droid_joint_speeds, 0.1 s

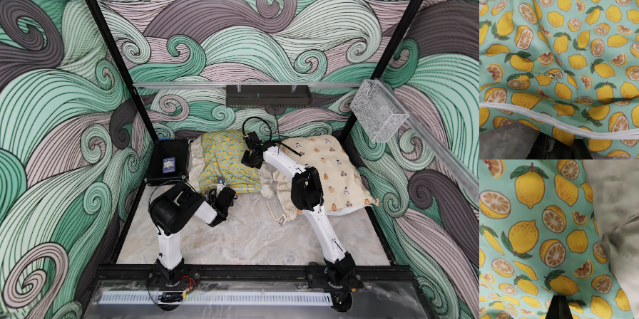R joints 32 146 133 -51 -1 50, 511 13 69, 40 25 -88, -23 -90 -36, 0. L joints -38 109 34 37 -34 -23, 371 138 21, 86 4 -50, 5 -100 0, 23. Camera -153 45 866, 66 1 -75, 1 -100 -1

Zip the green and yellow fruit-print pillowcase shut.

[0.00, -0.03, -0.05, 0.03, 0.00, 0.00, 1.00, -0.18, 0.14, 0.27, -0.21, -0.13, -0.14, 0.87]
